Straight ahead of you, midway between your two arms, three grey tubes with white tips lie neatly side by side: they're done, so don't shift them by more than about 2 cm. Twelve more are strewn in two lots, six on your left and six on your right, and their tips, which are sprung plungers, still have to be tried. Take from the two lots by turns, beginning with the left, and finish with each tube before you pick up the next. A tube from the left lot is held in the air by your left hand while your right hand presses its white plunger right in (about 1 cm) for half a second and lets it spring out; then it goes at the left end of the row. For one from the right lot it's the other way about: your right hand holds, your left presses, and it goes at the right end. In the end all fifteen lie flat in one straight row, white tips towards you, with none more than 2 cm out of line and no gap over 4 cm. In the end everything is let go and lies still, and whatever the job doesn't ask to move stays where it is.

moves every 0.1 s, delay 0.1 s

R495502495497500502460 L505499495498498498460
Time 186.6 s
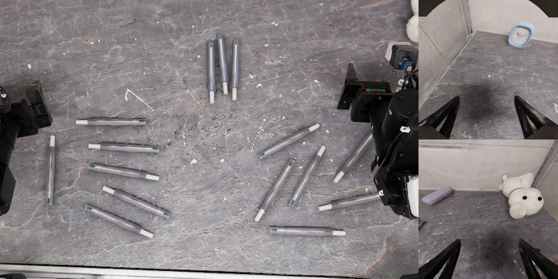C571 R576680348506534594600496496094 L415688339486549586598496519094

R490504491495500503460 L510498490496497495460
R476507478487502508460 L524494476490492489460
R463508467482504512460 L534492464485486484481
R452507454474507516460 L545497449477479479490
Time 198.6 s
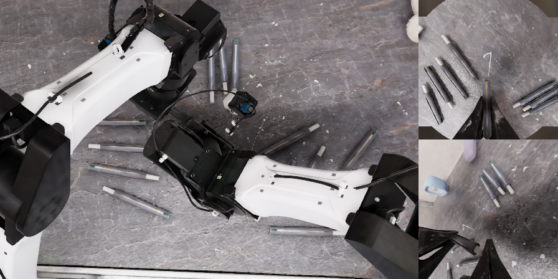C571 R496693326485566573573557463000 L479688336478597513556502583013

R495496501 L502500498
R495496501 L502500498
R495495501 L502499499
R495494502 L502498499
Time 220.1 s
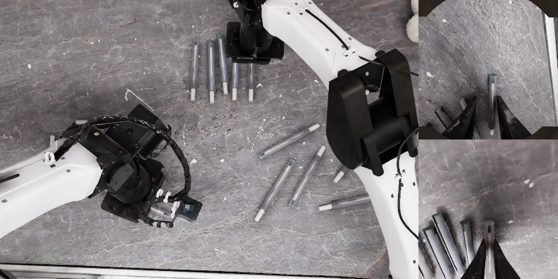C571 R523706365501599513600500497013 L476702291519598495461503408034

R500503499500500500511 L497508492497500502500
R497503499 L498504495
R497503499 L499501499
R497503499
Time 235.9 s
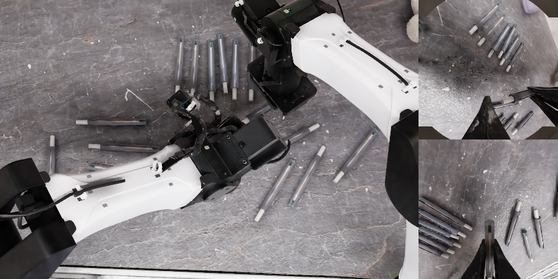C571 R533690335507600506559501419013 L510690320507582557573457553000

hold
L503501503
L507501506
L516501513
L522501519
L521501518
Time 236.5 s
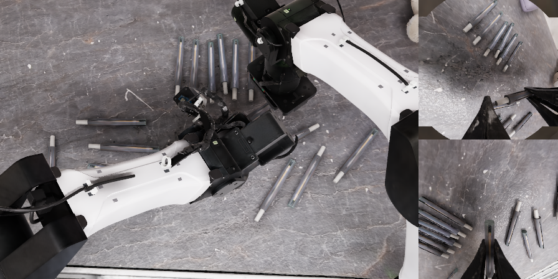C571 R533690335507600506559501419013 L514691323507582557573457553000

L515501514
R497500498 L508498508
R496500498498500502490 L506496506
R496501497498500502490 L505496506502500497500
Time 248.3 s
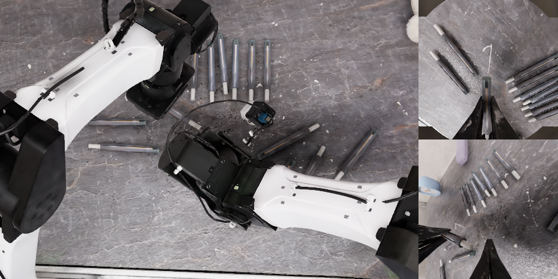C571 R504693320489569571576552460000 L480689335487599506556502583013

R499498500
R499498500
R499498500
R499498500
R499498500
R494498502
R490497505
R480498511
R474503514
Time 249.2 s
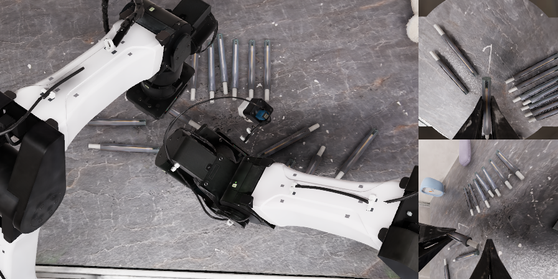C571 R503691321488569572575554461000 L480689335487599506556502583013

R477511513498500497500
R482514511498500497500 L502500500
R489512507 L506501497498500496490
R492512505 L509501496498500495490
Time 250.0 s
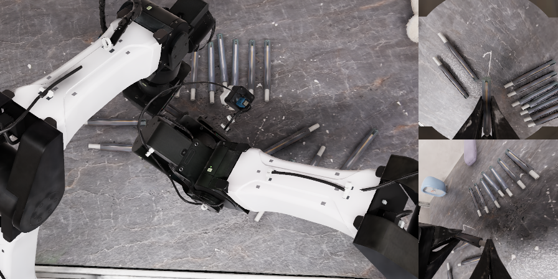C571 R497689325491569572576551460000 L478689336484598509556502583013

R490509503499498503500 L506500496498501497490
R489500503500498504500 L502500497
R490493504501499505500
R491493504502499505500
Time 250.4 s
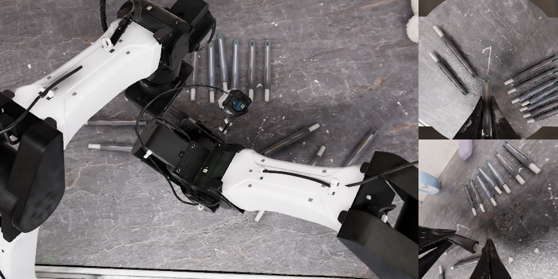C571 R496693325492571570577548459000 L480689336487599507556502583013

R491493504502499505500
R492493504502499504500
R492493503502499504500
R493492503503500504500 L501500498
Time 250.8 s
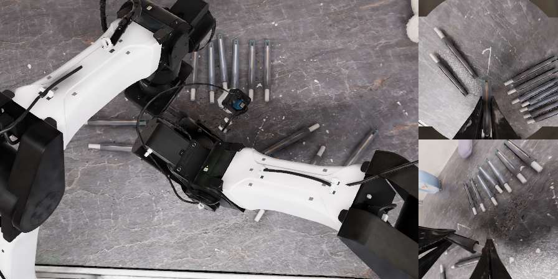C571 R496694325491572569577549459000 L479689336487599507556502583013

R493492503503500504500 L501500498
R494492504503500503500 L502500498
R495492504503500503500 L502500498
R495492504503500504500 L502500498
R494493504503501504500 L501500498
R494492504503501504500 L502500498
R495492504503501504500 L502500498
R495492505503501504500 L502500498
R501492500503501504500 L502500498
R508492496503501504500 L502500498
R525492487503501503500 L502500498
R542492477 L502500498
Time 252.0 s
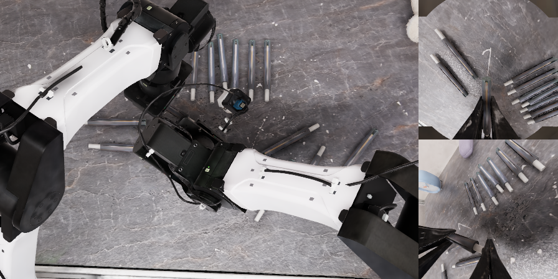C571 R496694325489571570576551460000 L480689336487599507556502583013

R555493476497501499500
R560494480493502496500 L491499505501500503490
R571497489485503493500 L485499517502507505490
R589507491477503487500 L483498526503514505490
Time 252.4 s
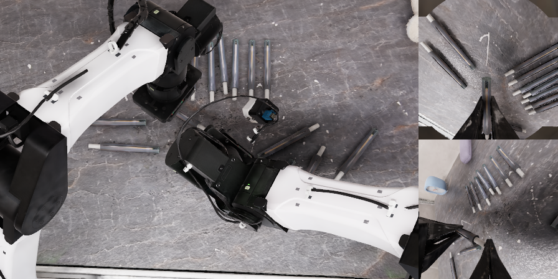C571 R505688320481569570572558461000 L484689333493600504559501581013

R606517488468501481535 L484499541503527505490
R613526478462498477535 L480503552502536505490
R614532469457496476524 L478507560502544506490
R613533461454494477500 L477508560502550506490
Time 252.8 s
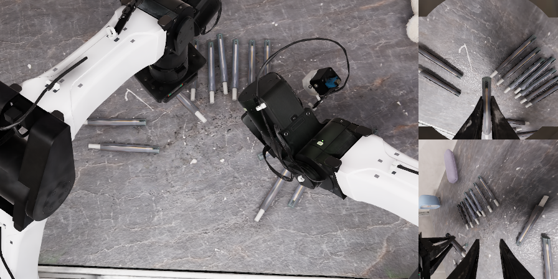C571 R529683328486580558568550447034 L486687343497600508578497562013

R604529456453493479500 L478512557502551507490
R594521455455493483500 L479516553503550507490
R573524452460492486500 L479525542502541508490
R558532448463492487500 L479532532502532508490
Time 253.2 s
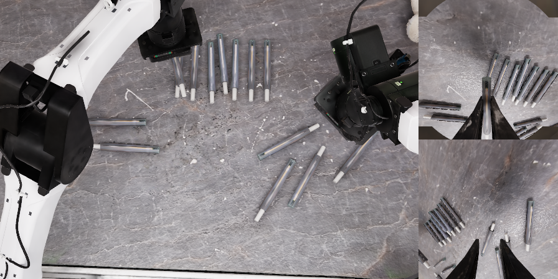C571 R556685329494593536571529436034 L486689358503599512597495524013

R536533446469493490500 L479530521502520507490
R522529450475494492500 L480525517502511506490
R515521455479496493500 L481515516504504505490
R514518456481498493500 L481513516504500505490
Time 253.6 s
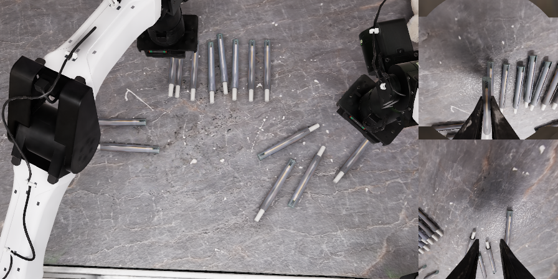C571 R567691327497598520576515436034 L486696362504599509600496495013

R514516456481499493500 L480512514503498506490
R514515457482500494500 L479511514503497506490
R514514457482500494500 L479511514503497506490
R514514457482501494500 L480510514503497505490
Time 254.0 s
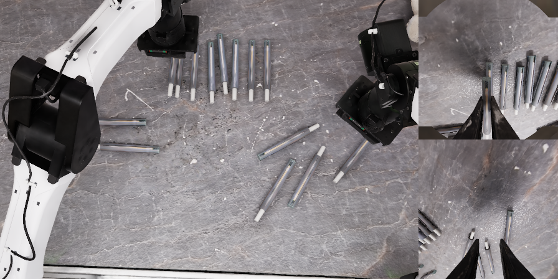C571 R567692326497598518577514437034 L486697362504599510600496492013

R514513458483501494500 L481509512503497505490
R512510464485501494500 L486505509503497504490
R510505472488501495500 L493502505502499503490
R508502480491501496500
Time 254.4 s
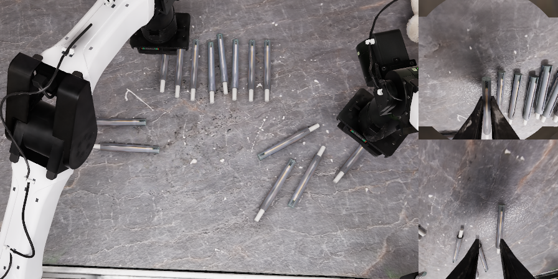C571 R568695320499599510577507437034 L481699366501599512600500495013

R507501484493501497500
R505501488495501498500 L502500499
R503500493497500498500 L502500498
R502500496 L502500499
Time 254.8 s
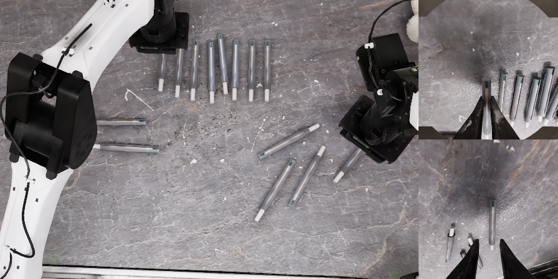C571 R569695317502600504577502436034 L481699366499599513600501495013

hold
hold
hold
hold
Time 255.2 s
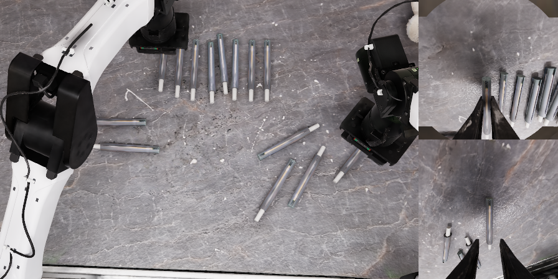C571 R570695316503600503577500436034 L481700366499599513600501495013

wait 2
R499499502
R499499502
R499499502
R499499502
R501506504 L500503499
R504513507 L500507499
R507520511 L500512499
R511524514 L500515499
R508522513 L501514500
R505518510501497501500 L501512501
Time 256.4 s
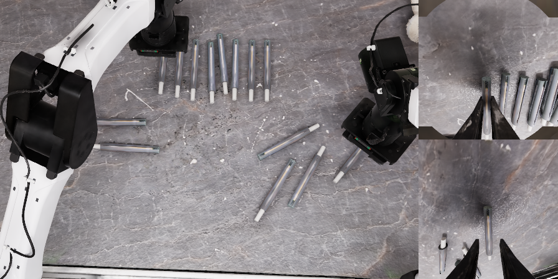C571 R572701318503600502575499434034 L481702366499599512600501495013

R501515506501497501500 L501510501
R500513504501497501500 L501510500
R500510502 L500508500
R500506502 L500506500
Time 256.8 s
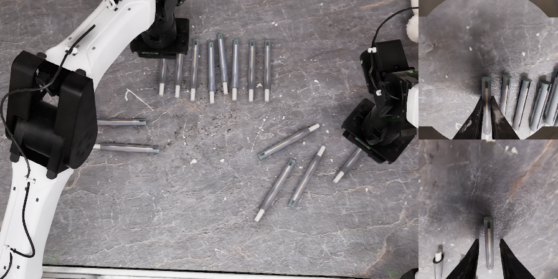C571 R573704319503600503576500435034 L481704366499599512600501495013

R500504501 L500506500
R500504500 L500506499
R500504500 L500506499500499500514
R500504499 L500505499500499500513
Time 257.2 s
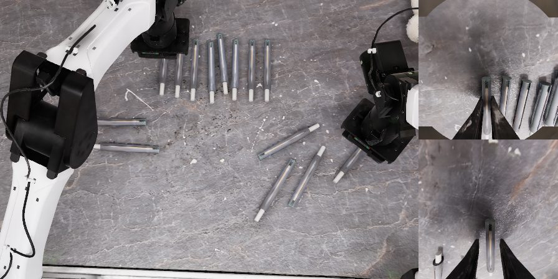C571 R573705320503600504576501435034 L481704366500599513600501495013

R500503499 L500502499500499500511
R499502499
hold
hold
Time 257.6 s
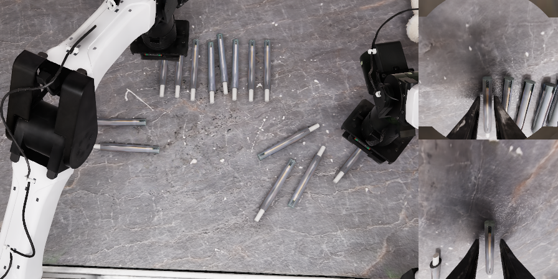C571 R574706320503600504577500436034 L481705366499599512600502495024

R499501500499500501466 L501491500
R499500500500500501466 L500481500
R500500499499500500484 L500457500
R499500499499500500488 L500434501
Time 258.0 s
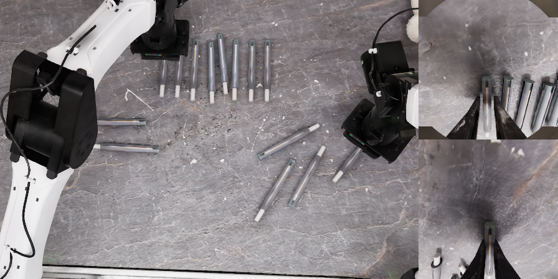C571 R574706320502600504577501437013 L481704366499599512600501495024

R499492499500500500488 L500433499502500499500
R499485500500500500488 L497448491501499500500
R495466501 L498478472496495501500
R491448504501502500490 L504483465498491500500
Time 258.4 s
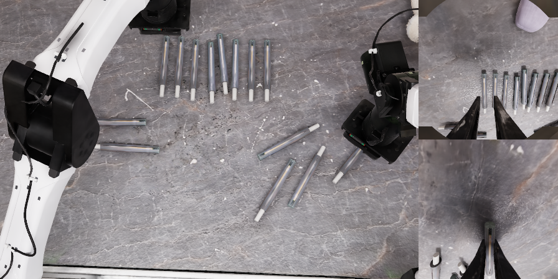C571 R574705319502600502577500437013 L482688369502599517600499496024

R475445512503505500490 L517478454507483496500
R460452513502507500490 L531468452519477492500
R442472513500511500490 L539467448528470488476
R433487515498515499490 L544470454533465484476
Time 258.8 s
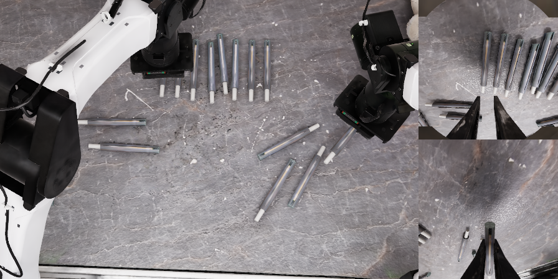C571 R567693325501600506577503436013 L483692350497600509600503506024

R430497516497518498490 L544484457534462480492
R431496519499520498490 L543495458533459478500
R446493516501519499490 L539496465530461477500
R459491512501517499490 L538489472528464476500
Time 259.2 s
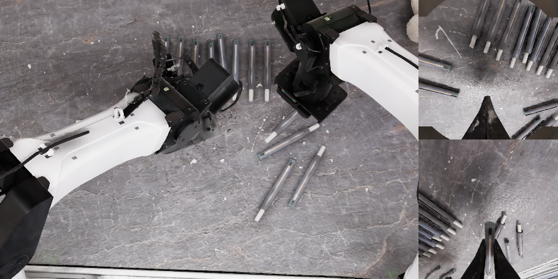C571 R541692333501600503570501428013 L495695322501594534593487534000

R480492504500513498490 L537479496524470478500
R491493501500509498490 L536473513520476482500
R499494498500506498490 L529473525515483487500
R500494498500504498490 L523479527510488492500
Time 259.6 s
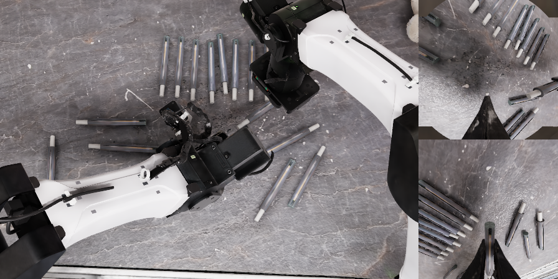C571 R533691336501600503562502422013 L505696313507587549581467548000

R499494500501502498490 L512485519507493496500
R499493500 L505488511505496499500
R498494501 L501488508504497500500
R499494501 L501488507504497500500
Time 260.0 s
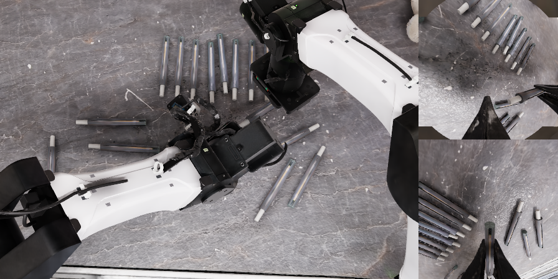C571 R533691335502600502560500420013 L510694318508584554575459553000

R500496501 L501488507504497500500
R501498500 L501488507504498500500
L501490505503498500500
L499494502
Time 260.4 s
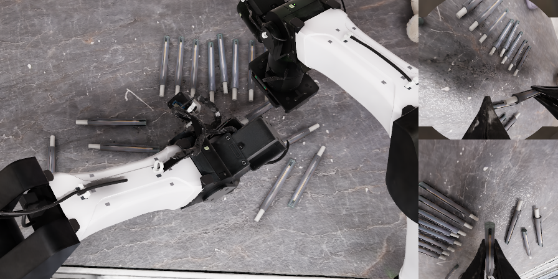C571 R533690335503600503560500420013 L510692320508582556573457553000

L499497500
hold
hold
hold
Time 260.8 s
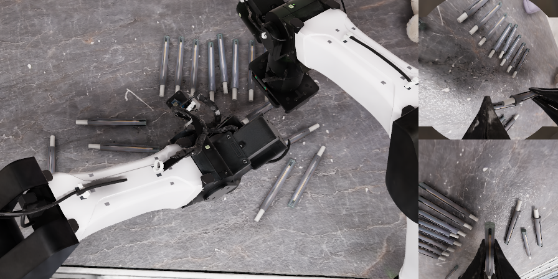C571 R533690335504600503560500420013 L510691320506582557573457553000

L501499500
L501499500
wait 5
L505498503
L509498506
L517498513
L522504518
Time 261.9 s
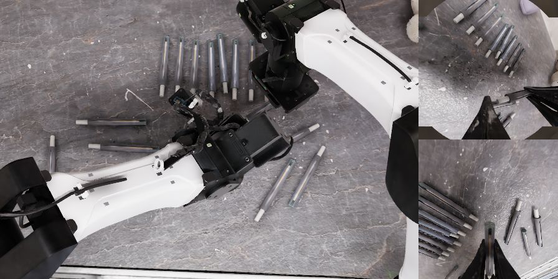C571 R533690335504600503560500420013 L512689322508581558572455553000

L518510515498501503500
L514509513498501502500
R496500497498500503490 L509506508
R496500497498500503490 L508503507
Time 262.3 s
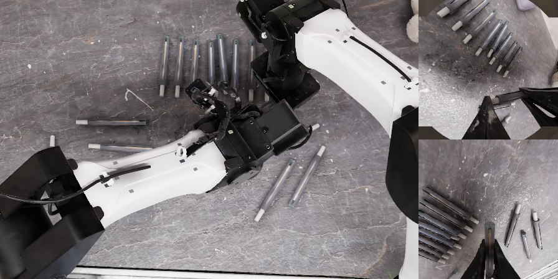C571 R534690336507600505560500420013 L517690325506582557573458553000

R496500497498500503490 L508502506
R496500497498500503490 L508502506
R496500497498500503490 L508502506
R497500498 L509502507
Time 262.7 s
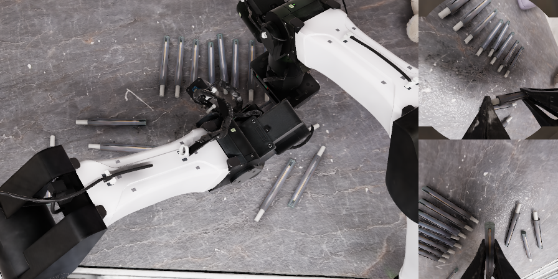C571 R534690336506600505560500420013 L517690325505583556574459554000

R498500498 L509501507502501497500
R498500498 L509500506502501497500
R497500498 L507498505502500497500
R497500498 L507496505502500497500
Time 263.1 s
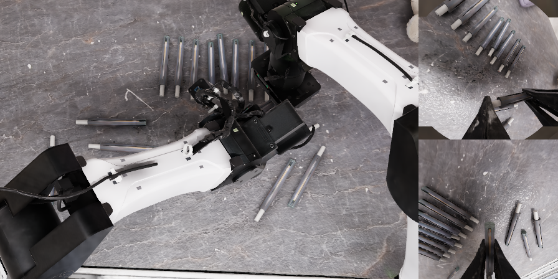C571 R534690336505600504559500419013 L517691325504583556575460553000

R497500497 L506496505502500497500
R497500497 L506496504501500497500
R497500497 L505496504501500497500
R497500497 L505496503501500497500
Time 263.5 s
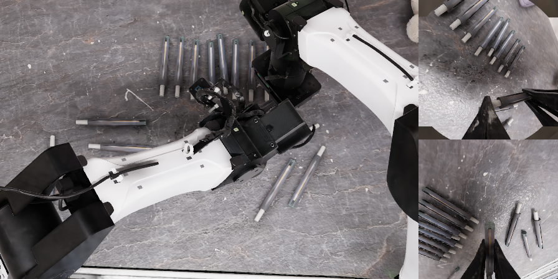C571 R534690337504600504559501419013 L518692326504583556575460553000

R497500496 L506496503501500497500
R497500496 L506496503501500497500
R497500496 L506496503501500497500
R497500496 L505496502501500497500
R497500496 L505496502502500497500
R497500496 L505496502502500497500
R497500496 L505496502502500497500
R497500496 L505496502502500497500
R497500496 L498496497502500497500
R497500496 L492496492502500497500
R497500496 L476496483501503499500
R498500496 L461493474499505502500
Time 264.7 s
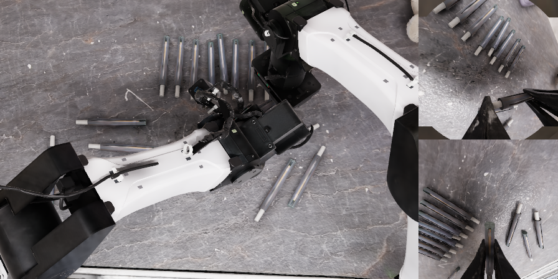C571 R533690337504600504559501419013 L517692325506582557574458553000

R501500503500495499490 L445492474496516511500
R508500513502492496490 L436492480493525519500
R515500527503484495490 L420495486490538528500
R519503540504477494490 L406503481486550536500
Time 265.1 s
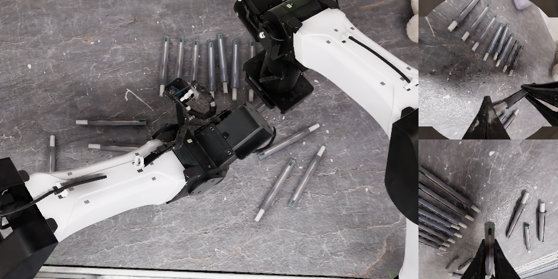C571 R529689334497600500563502422013 L509689322513581557579457543000

R524508548504470493490 L400512472483559541536
R529511552504466491490 L401516465481566542536
R531510553504463491490 L417519459479571540523
R529510552504461491490 L432521455477574538500
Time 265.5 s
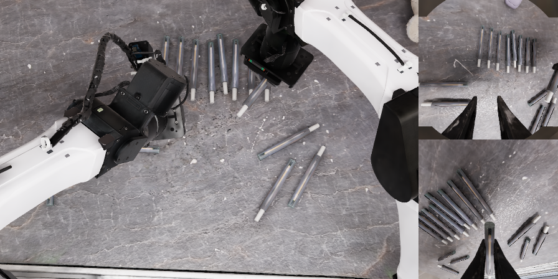C571 R528688346493600502584507446013 L481684328513586549599486498035

R529516548504462491490 L455522453476577534500
R530522544503463490490 L472518454476577530500
R531531535502470490490 L484516457477577525500
R529536530502477490490 L486518456475576522500
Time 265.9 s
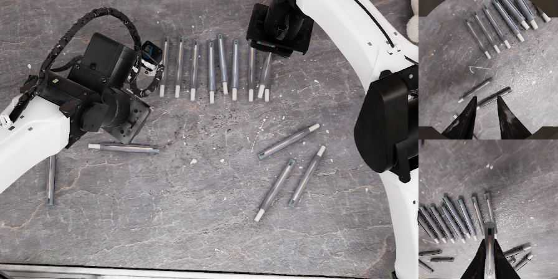C571 R530689358492600504597509477013 L469685328512593536582511443035

R528534521502487491490 L485519453475569519500
R525528519503493492490 L484518453476564515500
R523519518504498493490 L485521452477549511500
R524517516504501493490 L485525453478537509500
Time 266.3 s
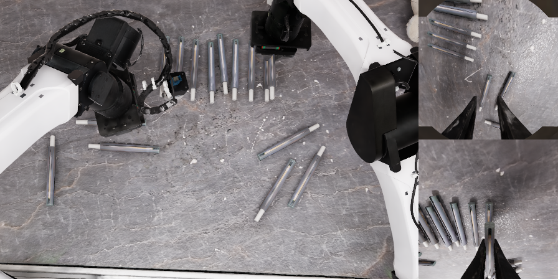C571 R531696361493600500600507499013 L469687327513597519519516403035

R525517515503503492490 L486525455480523507500
R526517514503503492490 L487522458482513506500
R526515515503504492490 L486516459483506505500
R526515514503504492490 L486514459483502505500
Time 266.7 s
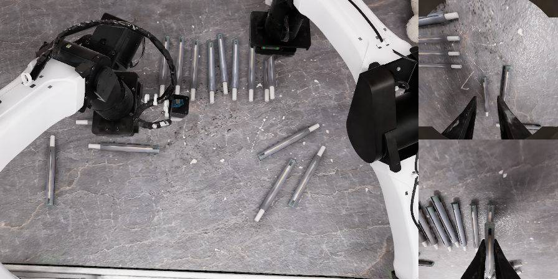C571 R531697362492600501600508501013 L468691326513598513495513401035

R523513512503504492490 L486514458483501505500
R518511509502502493490 L486514458483500505500
R510506505502501494490 L486514458482499505500
R504501503502500496490 L486513458482499505500
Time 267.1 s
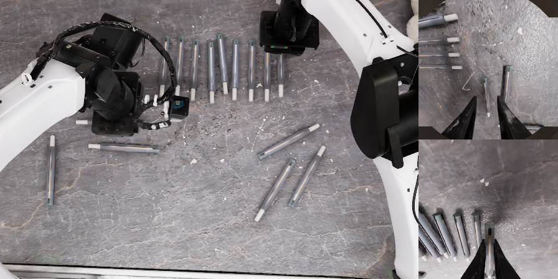C571 R536700364496600502600504497013 L468691326513598513492514401035

R501498501 L486511461483499505500
R500497500 L488507467486499504500
R500497500 L490504473489499504500
R499498499 L493501480491499503500
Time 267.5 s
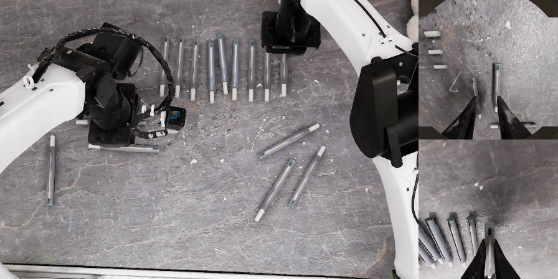C571 R538701365500600503600500497013 L466694321511599505492506401035

R499498499 L495499486494500502500
R499498499 L497498490496500501500
R499498499 L498498495
R499497499 L499498498
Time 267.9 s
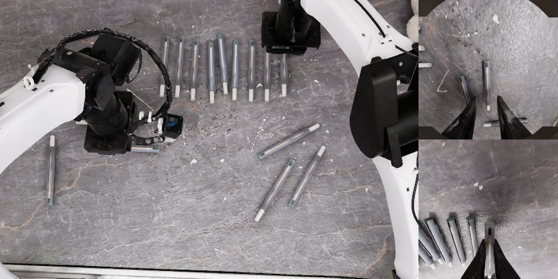C571 R538701365500600503600500497013 L465695317509600499492499400035

R499497499 L500498500
R499497500 L500498502
R499497500 L501498502
R499497500 L500498502
R499497500 L501498502
R499497500 L501498502
R499497500 L501498502
R499497500 L501498502
R499497500 L501498502
R499497500 L501499502
